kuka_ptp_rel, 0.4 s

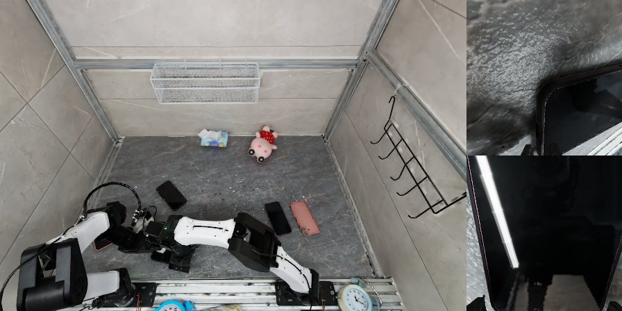R joints 74 129 102 -65 0 -6, 119 107 23, -1 -2 -100, 98 -18 -1, 80. L joints 12 75 32 -59 28 24, 141 255 28, -10 -49 -86, -14 -85 50, 13. Camera -117 -57 888, 64 -1 -77, -1 -100 0

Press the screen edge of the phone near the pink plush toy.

R: PTP_REL {A1 0.03, A2 0.04, A3 -0.05, A4 0.09, A5 0.00, A6 0.03}
R: GRIP(81.1)
